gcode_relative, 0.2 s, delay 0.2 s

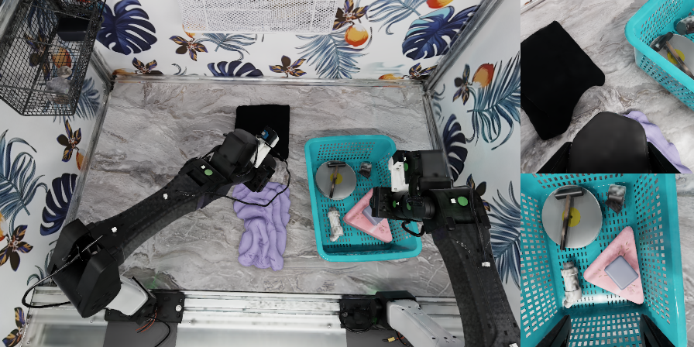R 241 -287 184, 34 2 -94, -5 -100 -4, 58. L 348 9 153, 50 -45 -74, -66 -75 1, 59. Camera 1 -1 871, 41 2 -91, 3 -100 -1

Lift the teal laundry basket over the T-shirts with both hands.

T1 G91 G1 X1.2 Y-16.0 Z0.2 A1.6 B-0.3 C0.7 S58.5
T2 G91 G1 X-7.2 Y-13.9 Z0.0 A-0.2 B-0.1 C-1.7 S18.6
